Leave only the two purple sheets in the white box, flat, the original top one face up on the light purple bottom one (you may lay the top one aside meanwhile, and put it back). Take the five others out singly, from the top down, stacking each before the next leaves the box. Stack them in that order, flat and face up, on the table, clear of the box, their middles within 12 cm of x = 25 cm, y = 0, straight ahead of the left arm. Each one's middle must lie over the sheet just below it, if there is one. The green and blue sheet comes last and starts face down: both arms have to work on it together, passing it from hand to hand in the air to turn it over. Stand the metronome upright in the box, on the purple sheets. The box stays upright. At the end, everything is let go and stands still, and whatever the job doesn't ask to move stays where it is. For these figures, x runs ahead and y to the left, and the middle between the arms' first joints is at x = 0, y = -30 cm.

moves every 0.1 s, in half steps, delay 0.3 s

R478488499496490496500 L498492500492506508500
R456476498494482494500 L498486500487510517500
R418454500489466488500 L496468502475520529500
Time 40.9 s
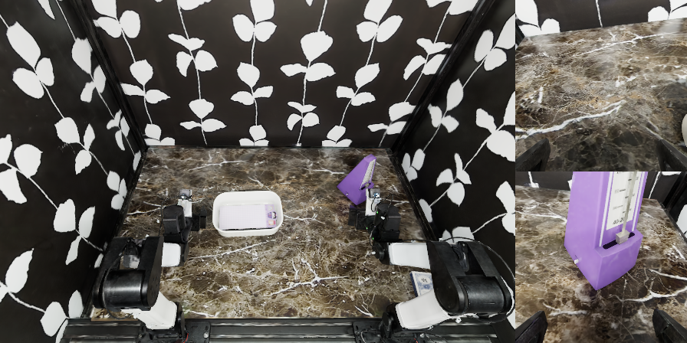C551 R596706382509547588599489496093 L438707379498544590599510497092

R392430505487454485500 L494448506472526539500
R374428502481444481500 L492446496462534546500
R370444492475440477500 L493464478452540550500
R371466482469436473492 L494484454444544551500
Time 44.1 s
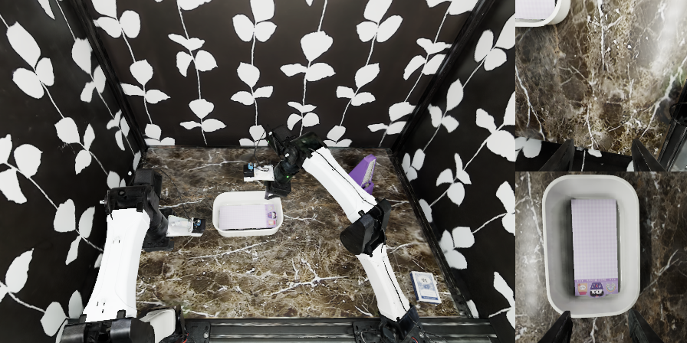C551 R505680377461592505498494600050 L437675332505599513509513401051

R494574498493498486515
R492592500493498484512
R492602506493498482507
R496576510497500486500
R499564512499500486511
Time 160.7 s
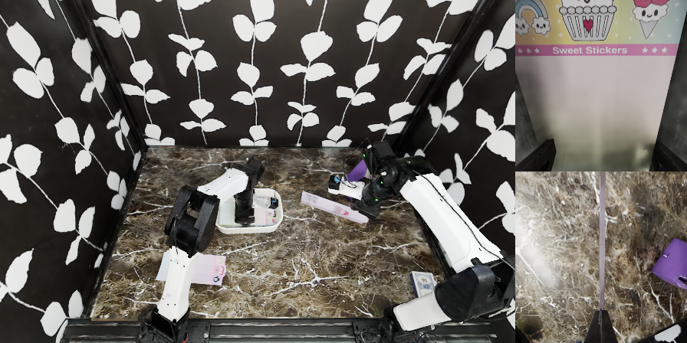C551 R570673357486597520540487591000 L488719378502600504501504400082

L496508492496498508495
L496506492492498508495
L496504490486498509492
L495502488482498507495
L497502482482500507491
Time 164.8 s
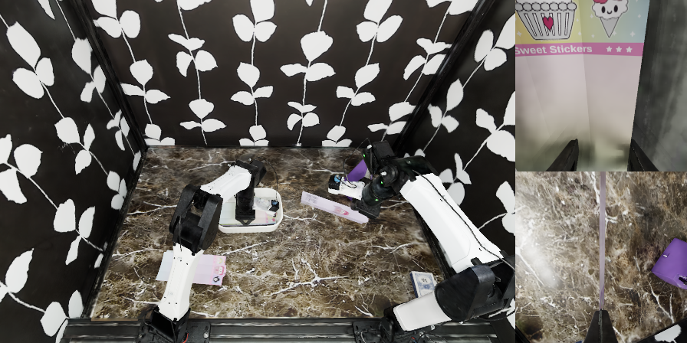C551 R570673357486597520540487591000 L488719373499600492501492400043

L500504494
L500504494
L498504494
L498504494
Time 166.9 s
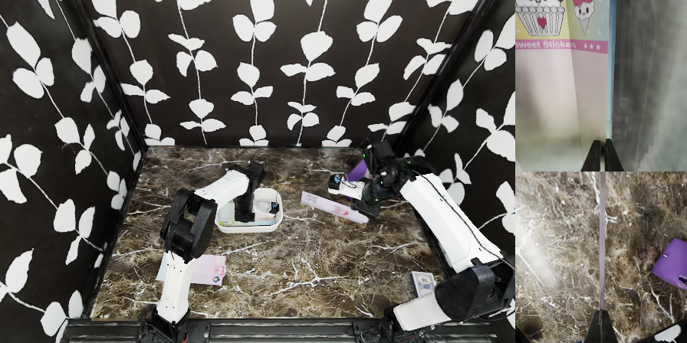C551 R570673357486597520540487591000 L488715370500600500502500400004

L503410526530500499498
L507416528530500495498
L507424530528498493498
L509432530526498493498
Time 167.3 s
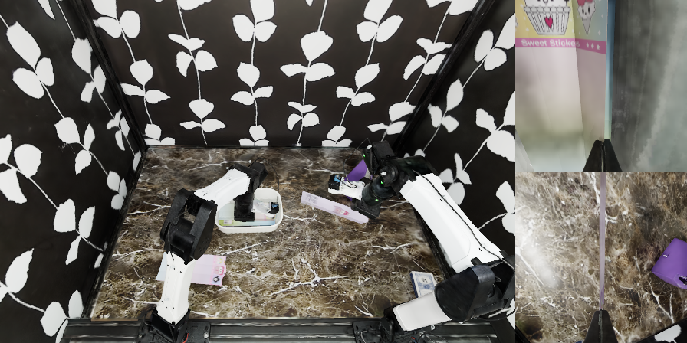C551 R570673357486597520540487591000 L486712369495600500501500400003

L509434530526498493498
L509434530526498493498
L509440528524498493498
L509454522518498493498
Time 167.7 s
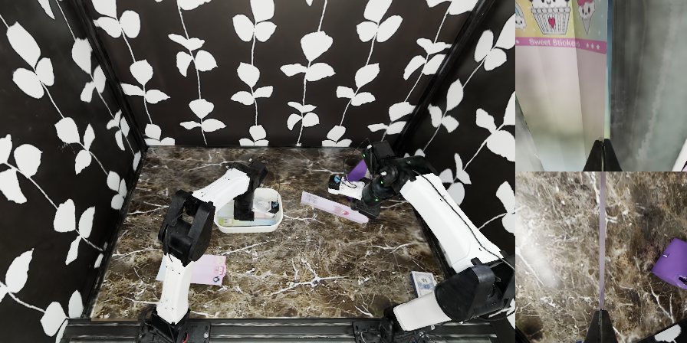C551 R570673357486597520540487591000 L486711369495600502500502400003

L507476516512498495498
L504496508
L504506502
L502508500
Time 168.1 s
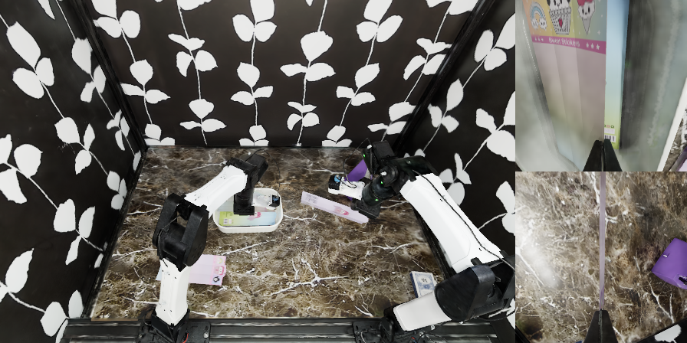C551 R570673357486597520540487591000 L487702372498599512501512401003

L502508498
L500508498
L498508496
L498508496
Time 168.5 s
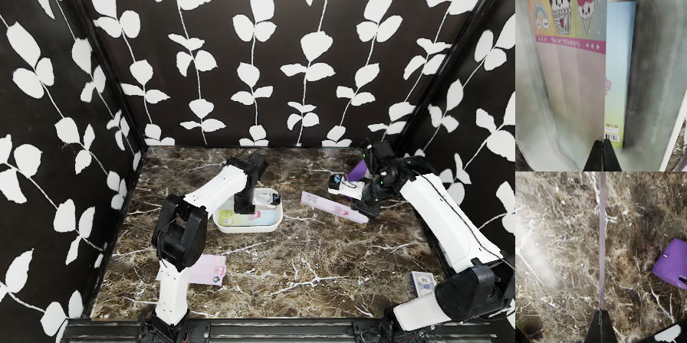C551 R570673357486597520540487591000 L487702373498599513501513401003

L498508496
L498508496
L498506496
L498506496
L500504498
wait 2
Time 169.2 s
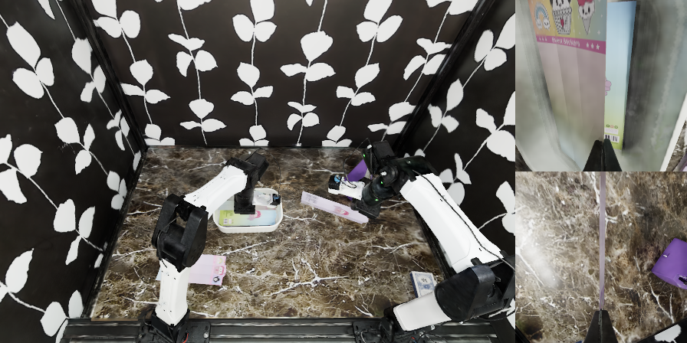C551 R570673357486597520540487591000 L487702373498599513501513401003

hold
L500478500
L500454502
L500410504504500498499
L500378504506500496499
L479384479504502498499
L460402452502502500499
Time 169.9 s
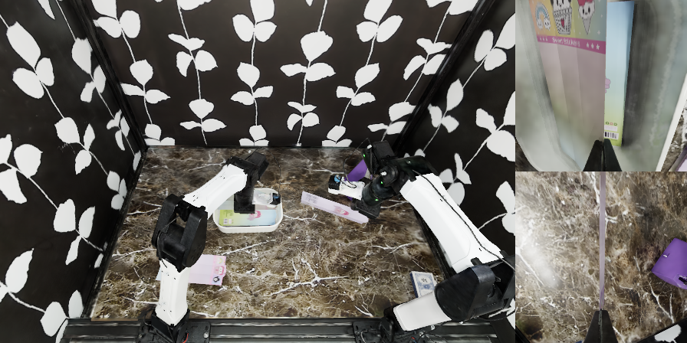C551 R570673357486597520540487591000 L488698374498599514501514401003

L439440427500504502499
L430464419502506502499
L426484421504506502499
L448490452506504500499
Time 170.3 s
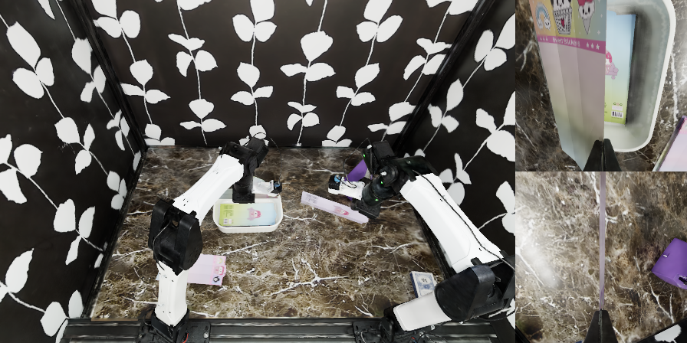C551 R570673357486597520540487591000 L485683371500598518501517402003

L454492464510506498499
L454494464512506497499
L442498451512506499499
L454490460512506497499
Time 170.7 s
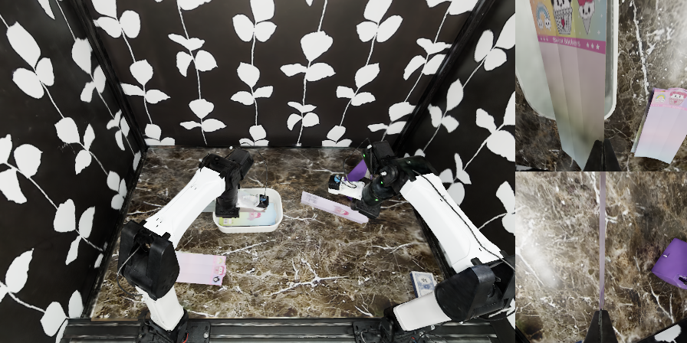C551 R570673357486597520540487591000 L475682358499599516500516401003

L454488464514506497499
L452494460514506497499
L442502449512506499499
L454496458510508500499
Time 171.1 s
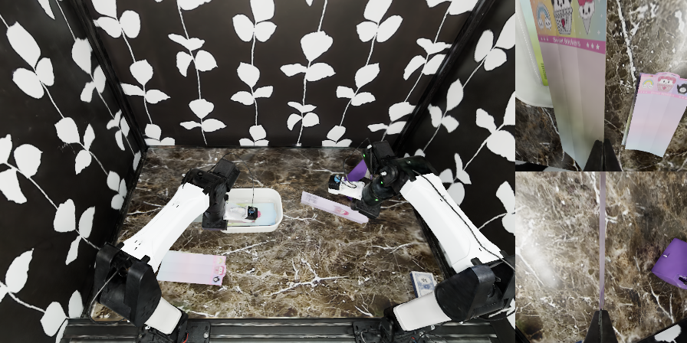C551 R570673357486597520540487591000 L467683349499598519499519402003

L456494460510508500499
L452500456510508500499
L443508442508508500499
L456500454508508498499
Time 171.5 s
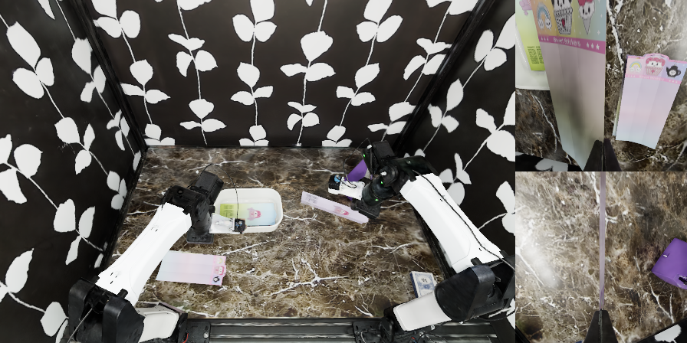C551 R570673357486597520540487591000 L459684341500597523498523403003

L460504454508510498499
L458514448506512500499
L449522438504512500499
L462538450510512500499
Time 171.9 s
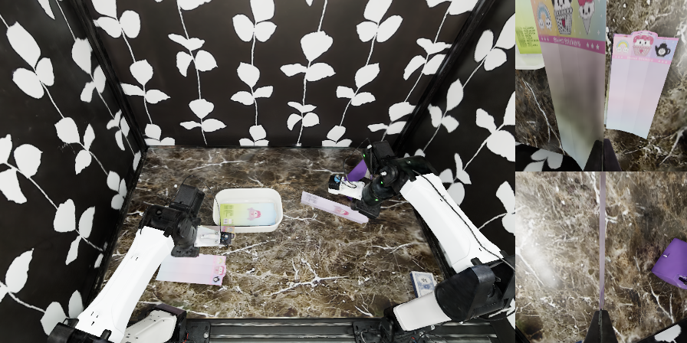C551 R570673357486597520540487591000 L450685333500596528498528404003

L476558465512512499499
L491570478512514497499
L498570498516512497499
L503568514522508497499
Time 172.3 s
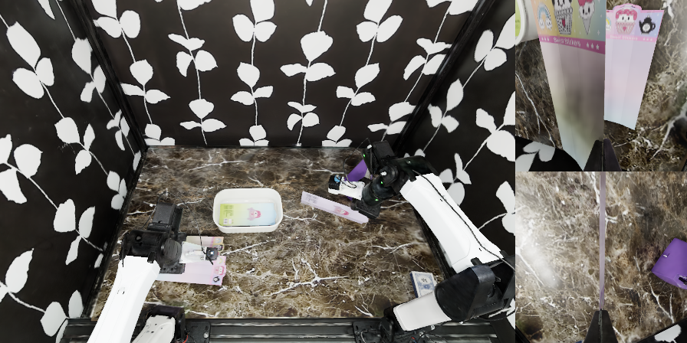C551 R570673357486597520540487591000 L442691323499595530497530405003

L507548520520508497499
L505544522518506497499
L505540526520504497499
L503550520516504497499
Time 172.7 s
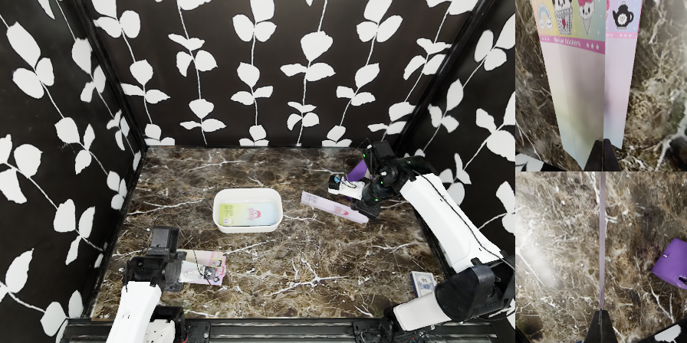C551 R570673357486597520540487591000 L441705319500594533494533406003

L503548516514502497499
L503524514504502498540
L502506510494502498540
L502484510480502501540
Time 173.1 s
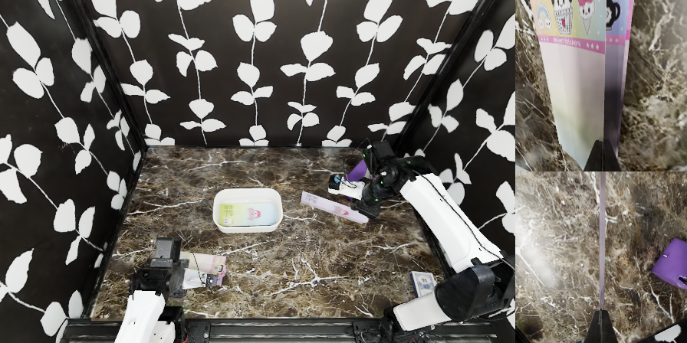C551 R570673357486597520540487591000 L441715320501593536494536407003

L502466510468502501525
L503442524464502502517
L501434526460502504506
L501422528466500504496
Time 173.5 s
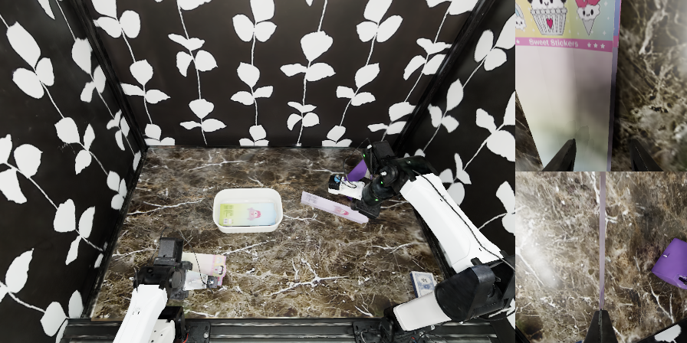C551 R570673357486597520540487591000 L441716319501597525493525404060

L501412526474500503500
L498434508484498503500
L498462492488498503500
L497492476488500503500
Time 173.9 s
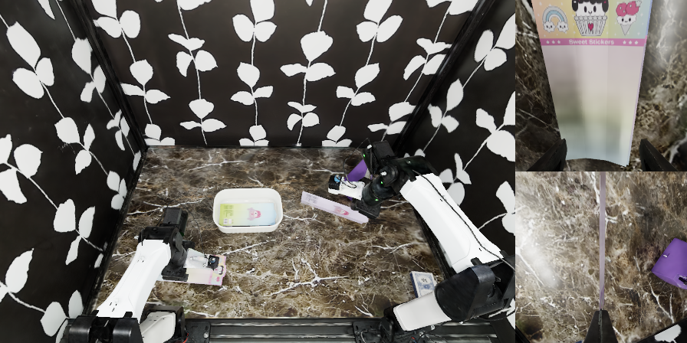C551 R570673357486597520540487591000 L442705328500600509492509401061

L497496480490500502500
L497496488494500502500
L498496490
L498496494
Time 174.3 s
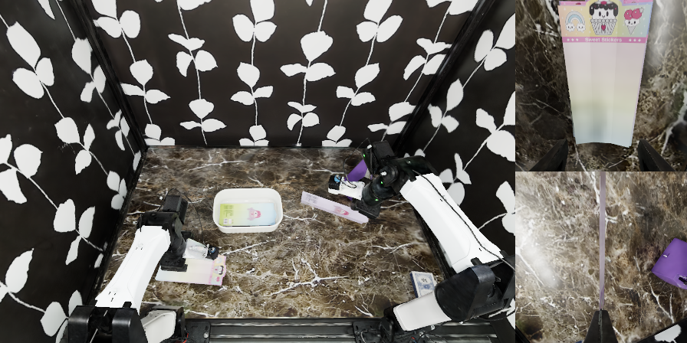C551 R570673357486597520540487591000 L442701328500600506493506400061

L498496498
L500496502
L500496504
L500496504
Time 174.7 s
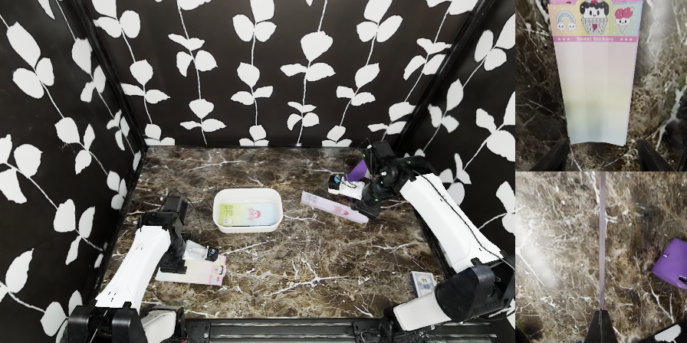C551 R570673357486597520540487591000 L442701326499600504492503400061

hold
hold
hold
hold
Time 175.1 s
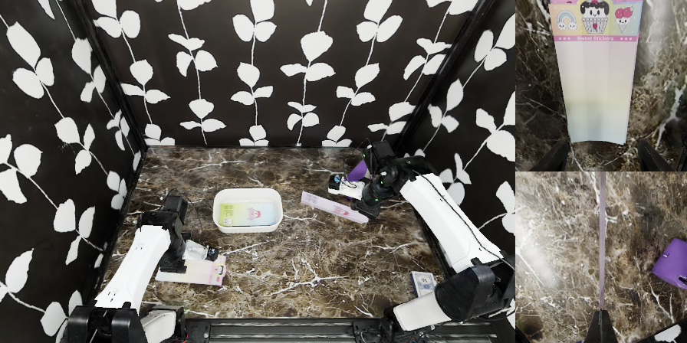C551 R570673357486597520540487591000 L442700326499600504492504400061

L513490515500500500494
L525478531500500500494
L542472550500498498493
L551472558
L551476556500494498500
L553484556498492498500
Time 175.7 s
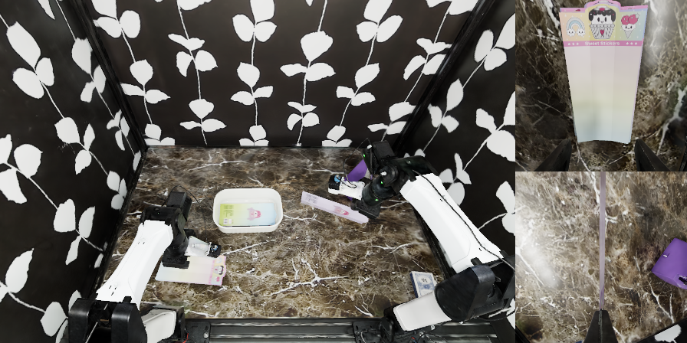C551 R570673357486597520540487591000 L445697331499600504491504401054

L555490558498490500500
L557494560498490500500
L542498544498490500500
L540496544500490498506
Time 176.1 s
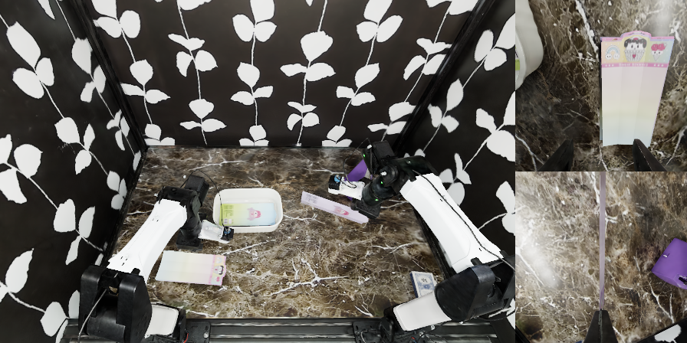C551 R570673357486597520540487591000 L455694342500600504491504400052

L544496548498490498506
L555496562498492498500
L544500546498492498500
L542502542498492498500
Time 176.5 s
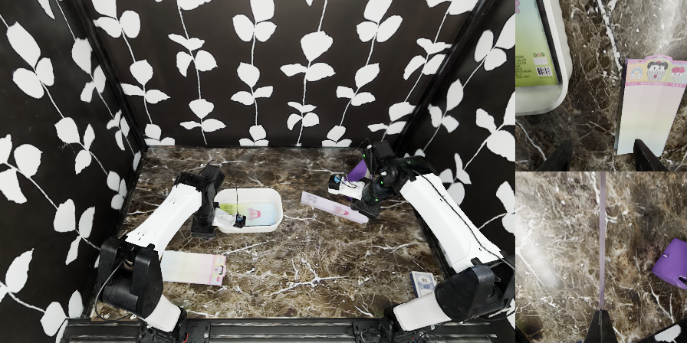C551 R570673357486597520540487591000 L462693350500600504495504400057

L546498544498492498500
L557496560498494498500
L546502546498494498500
L544506540496494500506
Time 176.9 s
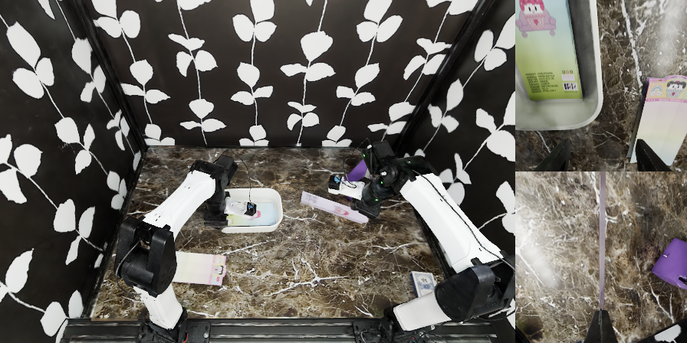C551 R570673357486597520540487591000 L470692359500600504497504400057

L544506540494494500506
L557502556494494498500
L540508540494494498500
L533532527490494500508
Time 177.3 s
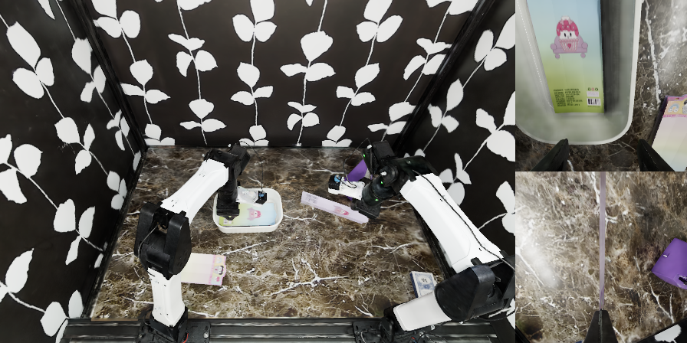C551 R570673357486597520540487591000 L478691368501600505499505400063

L529550519486494503508
L529550519488496501500
L523560511488498501509
L510558500490498500508
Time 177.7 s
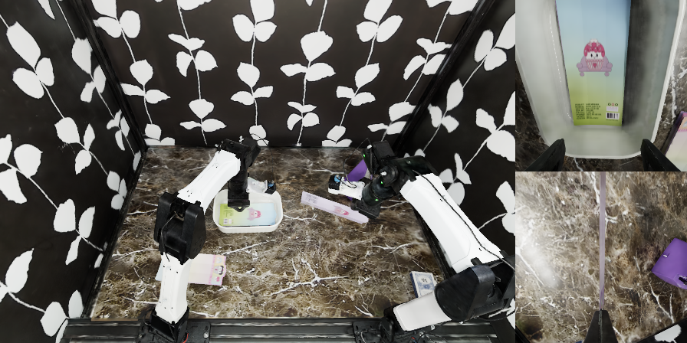C551 R570673357486597520540487591000 L484693376500600503502503400070

L508552500492500498500
L508554500492500498500
L508556500492500498500
L508552498492500498500
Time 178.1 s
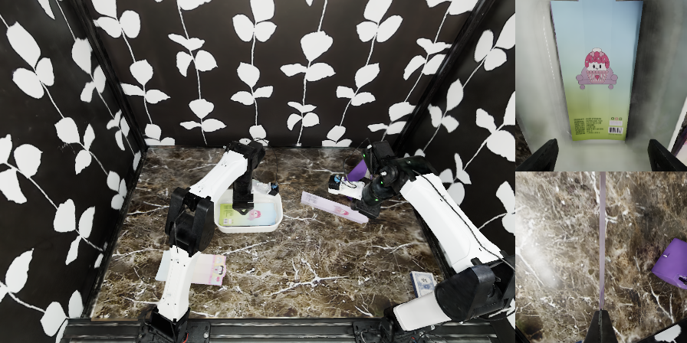C551 R570673357486597520540487591000 L486700378499600499503499400078

L508544496492500498500
L508540496494500498500
L506540496494500498500
L506542494492500498500
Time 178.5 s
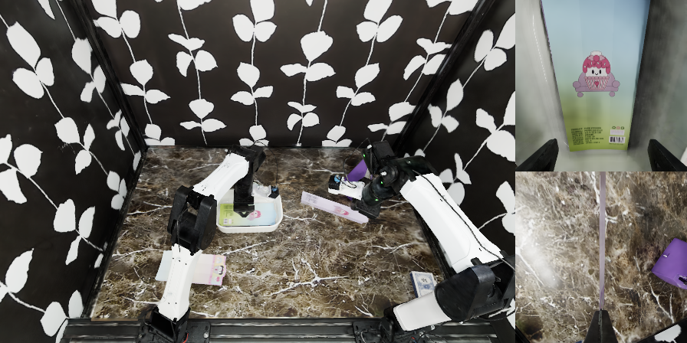C551 R570673357486597520540487591000 L486705378498600497503497400078

L506544494492500498500
L506540494492500498500
L506534494494500498500
L506526494494500496500
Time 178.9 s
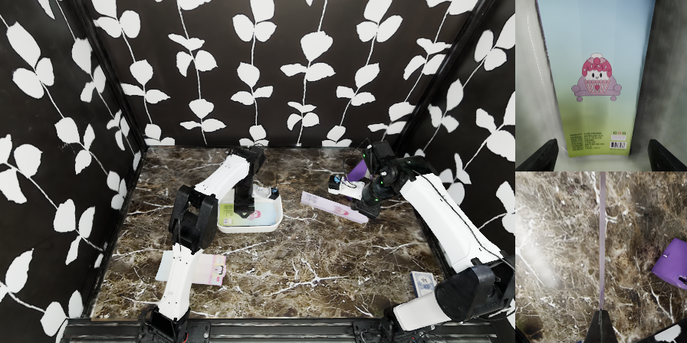C551 R570673357486597520540487591000 L487707378497600496503497400078

L506524494494500496500
L504524492494500496500
L504524492494500498500
L502522494
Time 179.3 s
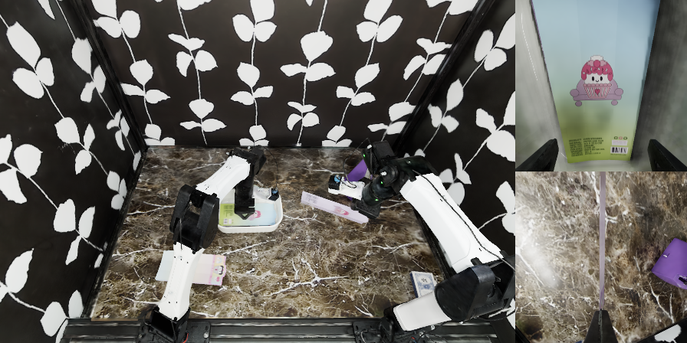C551 R570673357486597520540487591000 L487709378497600496503496400078

L502514498
L502506500
hold
hold
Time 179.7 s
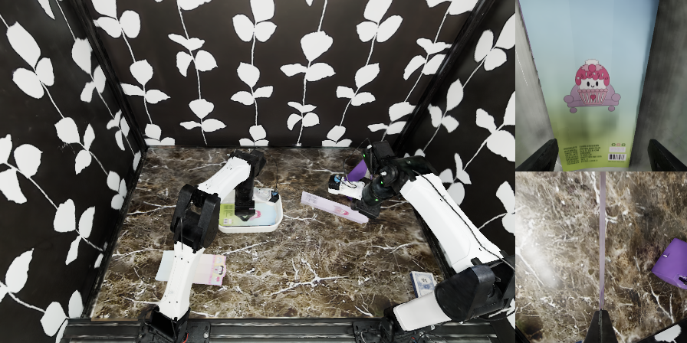C551 R570673357486597520540487591000 L487712377498600493503493400078

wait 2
L500500496498500500506
L500504494496500500506
L500516494
L498524494
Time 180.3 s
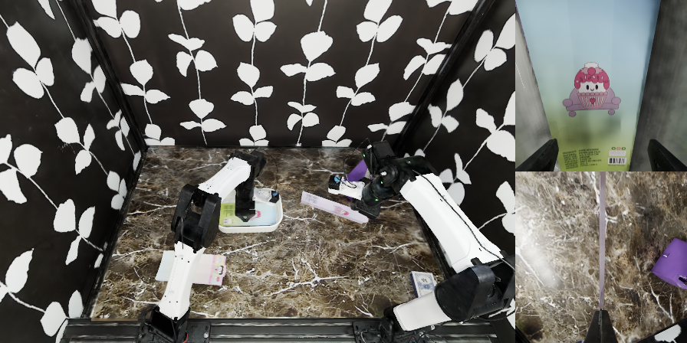C551 R570673357486597520540487591000 L487712377498600493503493400081

L498526496
L500524500
L502520504
L502520502
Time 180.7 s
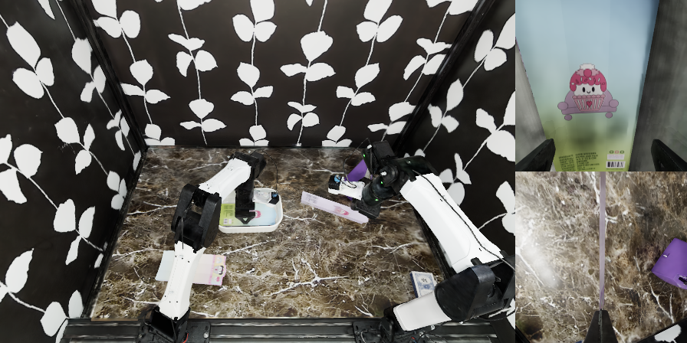C551 R570673357486597520540487591000 L487714376498600491503491400084

L500516502
L500516502
L502518502
L502518500
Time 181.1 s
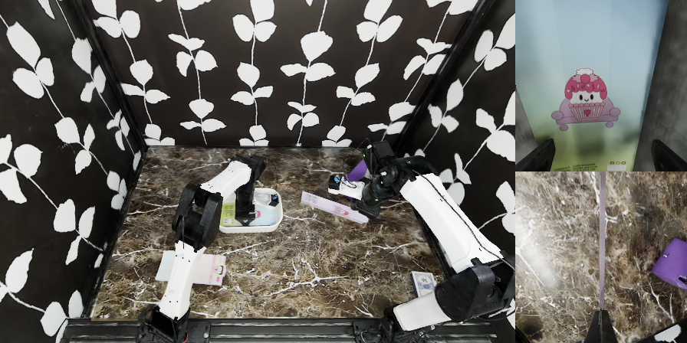C551 R570673357486597520540487591000 L487717376498600491503491400084

L500514500
L500510500
L500510500
L500510500
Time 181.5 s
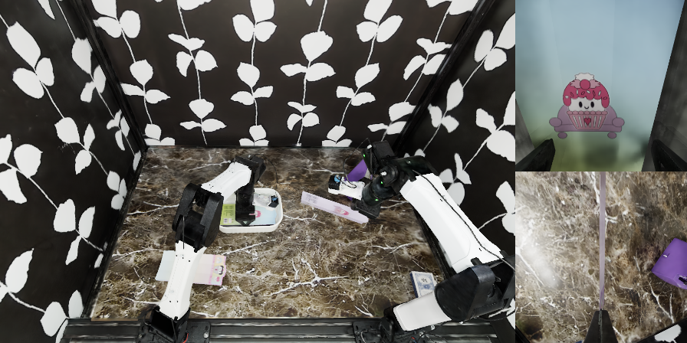C551 R570673357486597520540487591000 L487718376498600492503492400084

L500510500
L500510500
L500510500
L500510500
L500508496
L500508494502502500500
L500508492502502500492
L500508490500500500492
L498508490
L497506488
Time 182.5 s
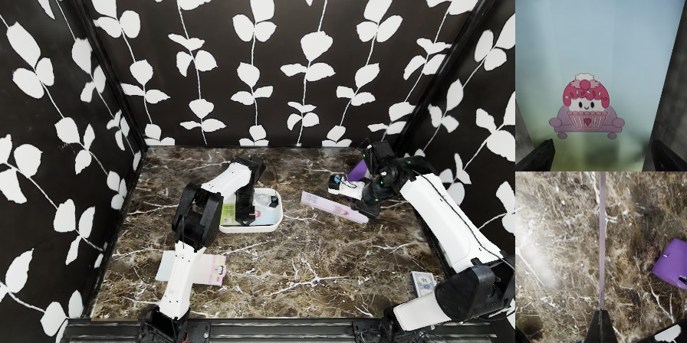C551 R570673357486597520540487591000 L487719377499600494503494400081

L497506488
L497506488
L497506488
L497506488
L497506488
L497506488
L498506490496500500504
L498506492
L498506492
L498506496
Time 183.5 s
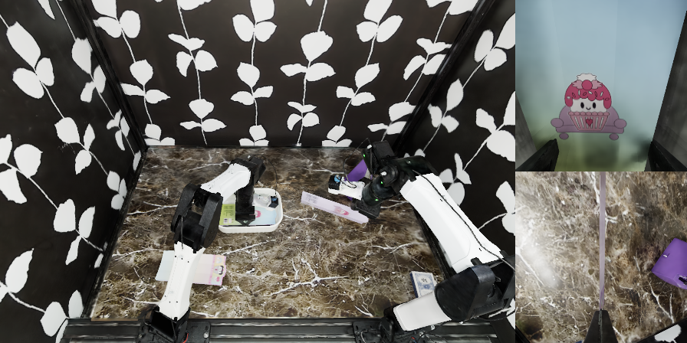C551 R570673357486597520540487591000 L487719377499600494503494400078

L500506498496502502495
L500506500496502502495
L500506498
L498506498
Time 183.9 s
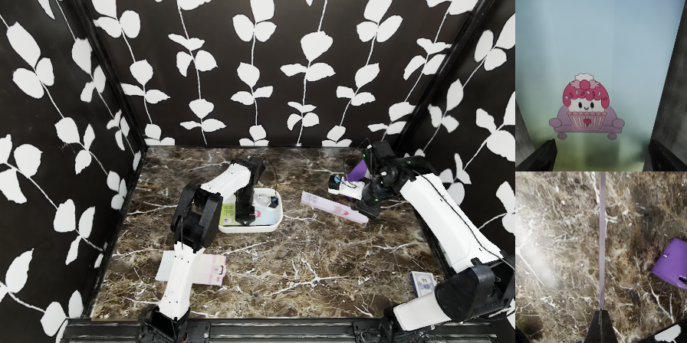C551 R570673357486597520540487591000 L487719377499600494503494400079

L498506498
L498506498
L500506498
L500506498
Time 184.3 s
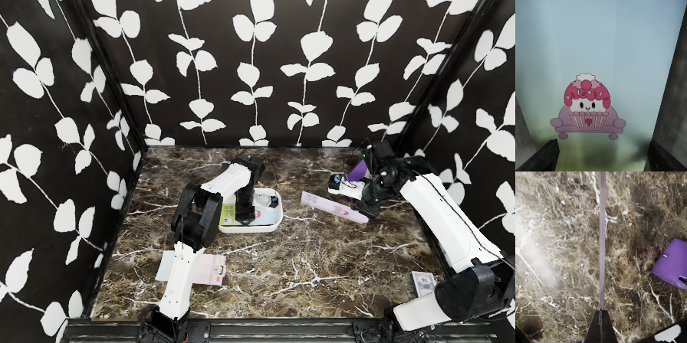C551 R570673357486597520540487591000 L487719377499600494503494400077

L498506498
L498506498
L498506498
L500506492492500500495
L499504486486500501495
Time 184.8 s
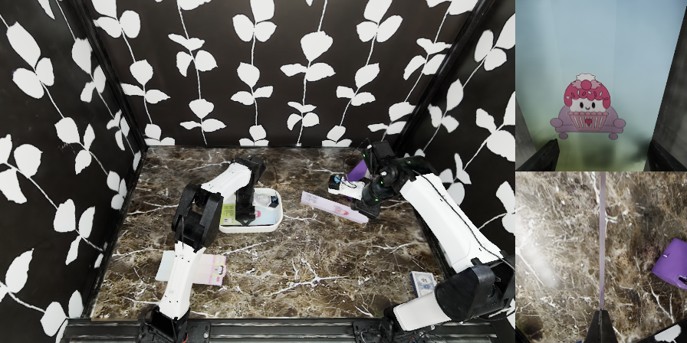C551 R570673357486597520540487591000 L487718377499600493503493400076

L499502482482500501492
L501502478478500499494
L501502476478502499491
L501502474478502497494
L501502472482500497492
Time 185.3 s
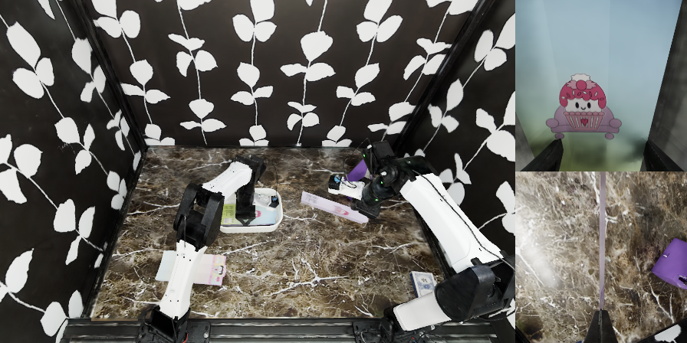C551 R570673357486597520540487591000 L488718376498599488503488401067

L499504472484500497494
L499504474492500498504
L497506478498500498505
L497508480510500500505
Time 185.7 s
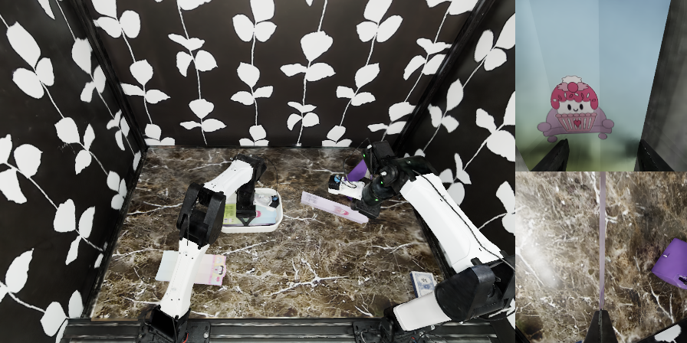C551 R570673357486597520540487591000 L488718374498598483503483402057

L495512486520500501500
L493512488526500503500
L494514490530500505500
L496510490520498505491
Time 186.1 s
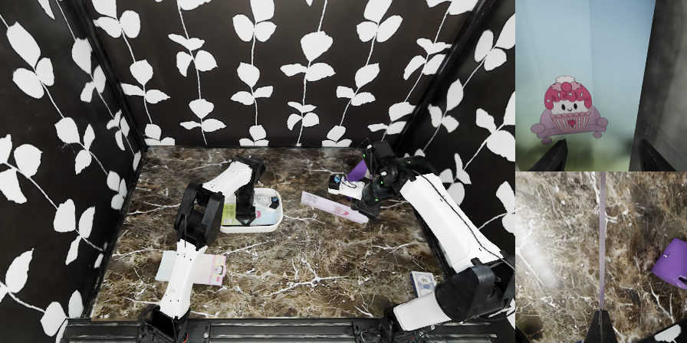C551 R570673357486597520540487591000 L488718373501599487502487401063

L496508492510498506491
L494504490500498506494
L493504484
L495504484
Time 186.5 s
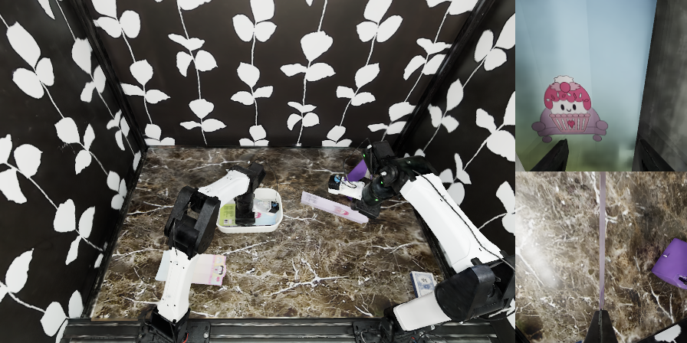C551 R570673357486597520540487591000 L488720374500600501502501400056

L493504484
L495504486
L493504484
L493504486
L495504486
L495504486498498504495
L493504486498498504495
L493502486492498504493
L495502486488498503495
L495500486482498503492
